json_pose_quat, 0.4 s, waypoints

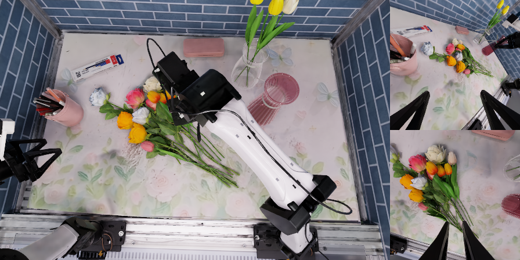R 351 11 197, 26 11 -96, 32 -95 -2, 24. L 236 380 196, 59 -59 -54, -35 -80 49, 92. Camera 146 -9 747, 26 0 -96, 3 -100 1
{"right": {"position": [0.351, 0.011, 0.197], "rotation": [0.033, -0.977, -0.158, -0.140], "gripper": 0.024}, "left": {"position": [0.236, 0.380, 0.196], "rotation": [0.310, 0.876, -0.071, 0.363], "gripper": 0.092}}

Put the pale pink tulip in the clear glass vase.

{"right": {"position": [0.437, 0.040, 0.056], "rotation": [0.025, -0.972, -0.188, -0.138], "gripper": 0.016}}
